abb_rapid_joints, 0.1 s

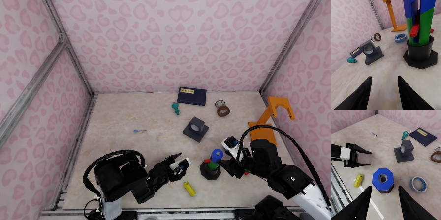R joints 30 39 36 -38 -11 -10, 196 -157 181, 54 54 -65, 70 -71 0, 56. L joints -56 105 15 75 -8 24, 235 3 75, 66 -71 -26, -74 -54 -41, 55. Camera -108 85 871, 63 -1 -78, -1 -100 0
T_ROB_R: MoveAbsJ [29.7,38.9,36.0,-38.4,-11.5,-10.3], vmax, fine, tool0;
T_ROB_R: g_MoveTo 56.2;
T_ROB_L: MoveAbsJ [-55.9,104.5,14.9,75.3,-8.2,23.7], vmax, fine, tool0;
T_ROB_L: g_MoveTo 55.2;

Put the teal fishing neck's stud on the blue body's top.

T_ROB_R: MoveAbsJ [28.5,43.1,43.5,-41.9,-12.8,-11.6], vmax, fine, tool0;
T_ROB_R: g_MoveTo 56.9;
T_ROB_L: g_MoveTo 54.8;
